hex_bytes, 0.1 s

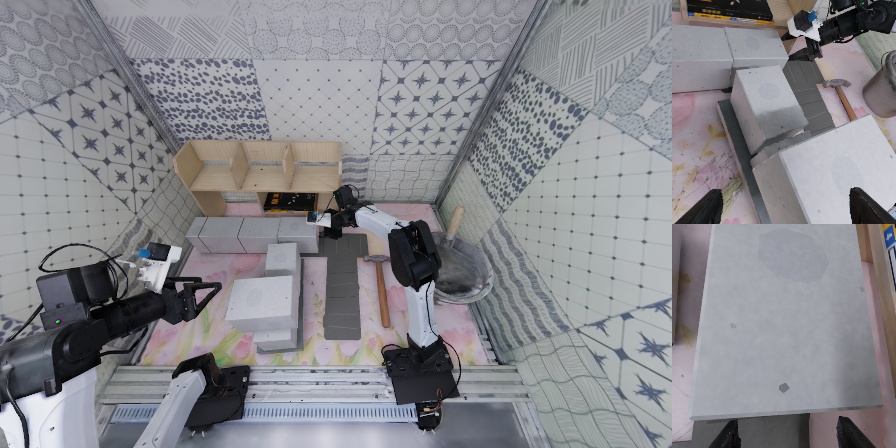R -57 692 533, -64 73 22, 0 -29 96, 53. L -293 467 203, 49 56 66, 87 -36 -34, 70. Camera 804, 0 78 63, 100 0 0

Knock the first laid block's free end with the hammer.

8027F78118117FC7F467280080080080080080034E
